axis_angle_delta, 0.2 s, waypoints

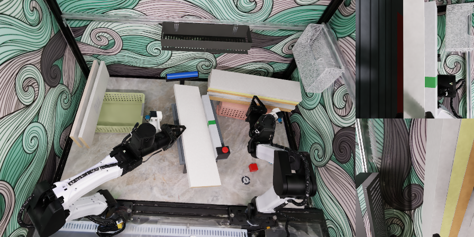R 463 -311 216, 100 -6 -1, -1 0 -100, 29. L 262 13 276, 59 -77 -27, 6 -29 96, 17. Camera -122 28 1000, 51 0 -86, 4 -100 2

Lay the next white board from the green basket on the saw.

right position: 0.0 0.0 -0.1; rotation: -0.01 -0.99 -0.15 0.4; gripper: 3.0
left position: 0.4 -0.6 -3.0; rotation: 0.98 0.20 0.03 18.6; gripper: 3.6
